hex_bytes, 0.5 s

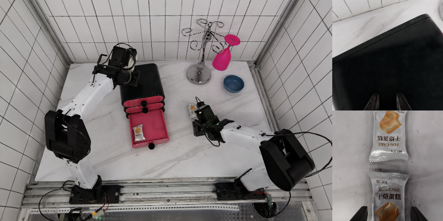R 173 847 409, -10 86 51, 98 0 20, 50. L -142 684 575, 18 78 61, 96 0 -28, 22. Camera 884, 1 86 50, 100 -1 0

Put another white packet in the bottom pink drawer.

7C480088A800800800717800800800800800800C40
